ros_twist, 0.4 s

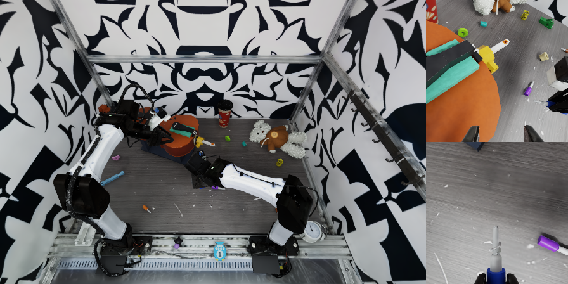R 240 4 137, 39 22 -90, 25 -96 -13, 13. L 363 137 279, 22 -78 -58, -87 -42 24, 33. Camera -137 -39 897, 61 -1 -79, 0 -100 1

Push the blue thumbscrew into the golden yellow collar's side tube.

right_twist: {linear: {x: 0.078, y: 0.077, z: 0.051}, angular: {x: 0.15, y: -0.11, z: -0.67}}
right_gripper: {position: 0.000}
left_twist: {linear: {x: 0.000, y: 0.000, z: 0.000}, angular: {x: 0.00, y: 0.00, z: 0.00}}
left_gripper: {position: 0.033}
